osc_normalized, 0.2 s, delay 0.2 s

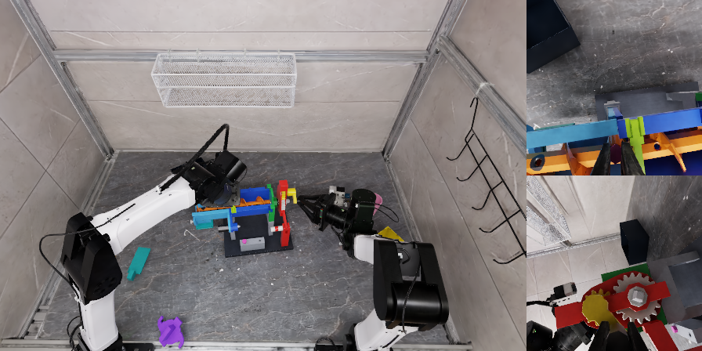R 384 -189 165, 57 80 -17, -25 -3 -97, 16. L 391 38 175, 50 -4 -86, 1 -100 6, 11. Camera -115 -77 873, 65 1 -76, 1 -100 0

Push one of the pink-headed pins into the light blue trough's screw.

[0.000, 0.000, 0.000, 0.000, 0.000, 0.000, 0.72, 0.000, 0.000, 0.000, 0.000, 0.000, 0.000, 1.00]
